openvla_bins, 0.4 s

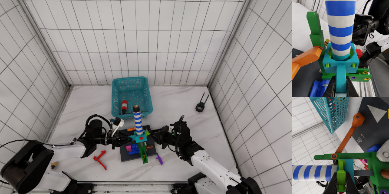R 29 190 788, -81 -10 57, 10 94 32, 12. L -84 218 783, 97 8 22, 18 29 -94, 15. Camera 886, 0 -65 -76

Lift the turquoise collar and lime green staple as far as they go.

154 129 110 132 131 127 80 103 129 122 126 127 130 71
